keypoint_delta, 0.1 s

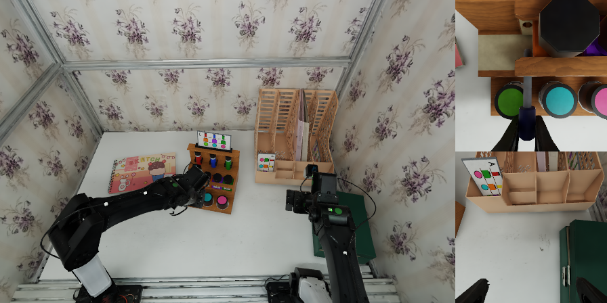R 250 695 383, 5 78 62, 100 1 -8, 88. L -127 793 446, 8 87 49, 98 2 -21, 15. Camera 873, 0 76 65, 100 0 0

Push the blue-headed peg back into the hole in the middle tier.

R500500500495500500504500499 L505503519486500504516501498
